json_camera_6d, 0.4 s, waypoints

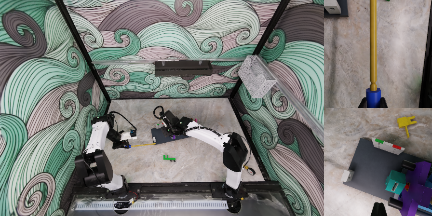R 26 141 865, -29 22 93, 84 -41 36, 0. L -209 231 795, 47 63 62, 14 64 -76, 16. Camera 905, -2 -64 -77
{"right": {"position": [0.026, 0.141, 0.865], "rotation": [-0.456, -0.888, 0.067, 0.841, -0.405, 0.358], "gripper": 0.000}, "left": {"position": [-0.209, 0.231, 0.795], "rotation": [0.872, -0.440, -0.215, 0.136, 0.639, -0.757], "gripper": 0.016}}

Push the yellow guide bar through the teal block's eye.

{"right": {"position": [0.040, 0.158, 0.902], "rotation": [-0.353, -0.916, 0.193, 0.924, -0.307, 0.229], "gripper": 0.000}, "left": {"position": [-0.233, 0.231, 0.856], "rotation": [0.839, -0.497, -0.220, 0.182, 0.638, -0.748], "gripper": 0.000}}
